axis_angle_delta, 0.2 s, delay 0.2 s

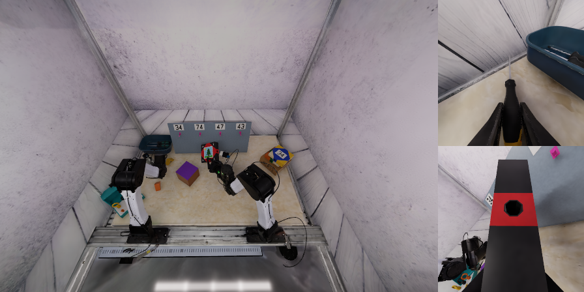R 398 -9 145, 81 59 -4, 40 -59 -71, 30. L 430 428 38, 51 74 -44, 81 -58 -4, 25. Camera -142 -67 893, 66 0 -75, 0 -100 0

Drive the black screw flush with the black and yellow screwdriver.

right position: 0.0 0.0 0.0; gripper: 0.0
left position: -2.6 -3.6 6.1; rotation: -0.28 -0.21 -0.94 25.3; gripper: 0.0
